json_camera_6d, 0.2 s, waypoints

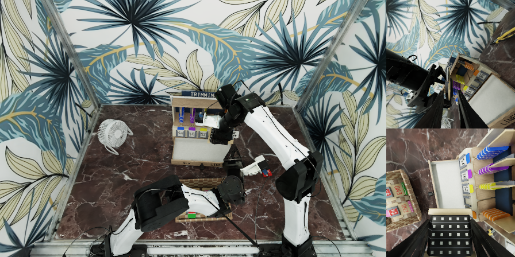R 90 23 842, -31 40 86, 21 -86 47, 66. L 154 77 786, 9 -83 54, 38 53 76, 23. Camera 879, 2 -62 -78
{"right": {"position": [0.090, 0.023, 0.842], "rotation": [-0.925, -0.332, -0.185, 0.212, -0.855, 0.473], "gripper": 0.066}, "left": {"position": [0.154, 0.077, 0.786], "rotation": [0.920, -0.135, -0.367, 0.380, 0.534, 0.755], "gripper": 0.023}}

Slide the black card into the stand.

{"right": {"position": [0.090, 0.025, 0.844], "rotation": [-0.927, -0.329, -0.181, 0.209, -0.852, 0.479], "gripper": 0.055}, "left": {"position": [0.153, 0.082, 0.792], "rotation": [0.936, -0.124, -0.329, 0.340, 0.554, 0.760], "gripper": 0.024}}
